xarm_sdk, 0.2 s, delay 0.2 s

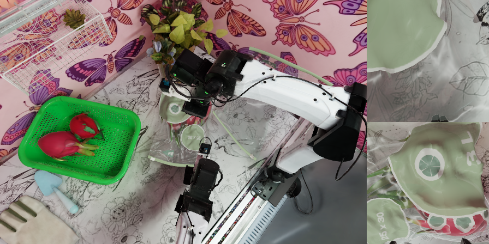R 347 -231 184, 30 1 -95, 43 -89 12, 50. L 209 -141 29, 34 -54 -77, -84 -54 2, 0. Camera 163 7 749, 27 -29 -92, -73 -69 1
right.set_servo_cartesian([347.1, -231.0, 184.1, 172.5, -15.7, 27.7])
right.set_gripper_position(464)
left.set_servo_cartesian([208.7, -140.8, 28.8, 178.8, -39.6, -56.2])
left.set_gripper_position(0)

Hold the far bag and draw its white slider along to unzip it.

right.set_servo_cartesian([346.9, -231.1, 184.0, 172.5, -15.7, 27.7])
left.set_servo_cartesian([203.6, -139.3, 29.3, 180.4, -39.0, -52.7])
left.set_gripper_position(4)
